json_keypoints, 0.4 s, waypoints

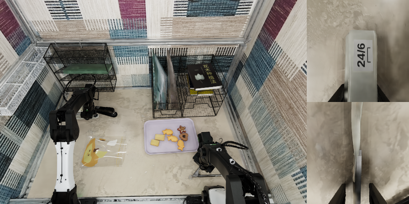R 183 -313 15, 13 -9 -99, -71 -70 -3, 34. L 505 360 20, 8 34 -94, 99 5 11, 40. Camera -123 -68 909, 63 0 -77, -2 -100 -2
{"right": {"points": [167.3, -302.0, 133.6, 202.3, -293.8, 16.0, 164.0, -331.5, 14.3]}, "left": {"points": [494.9, 319.4, 132.8, 534.7, 361.3, 23.4, 475.2, 358.1, 17.0]}}

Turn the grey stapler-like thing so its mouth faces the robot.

{"right": {"points": [173.7, -291.6, 213.5, 217.5, -274.1, 97.8, 174.0, -327.7, 93.9]}, "left": {"points": [493.8, 321.7, 236.4, 517.7, 363.1, 125.9, 497.9, 362.6, 123.2]}}
